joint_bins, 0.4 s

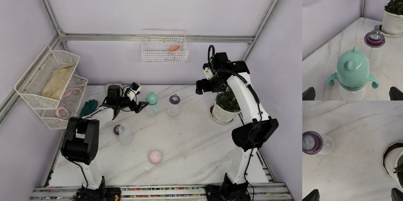R joints 9 112 130 -83 -1 0, 430 -229 273, 40 8 -91, 17 -98 -1, 90. L joints -10 102 64 13 46 19, 449 104 190, 49 -81 -31, -86 -52 0, 92. Camera -143 82 870, 65 -3 -76, -2 -100 2

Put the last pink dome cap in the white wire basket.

128 128 128 128 128 128 248 119 97 117 86 111 142 252
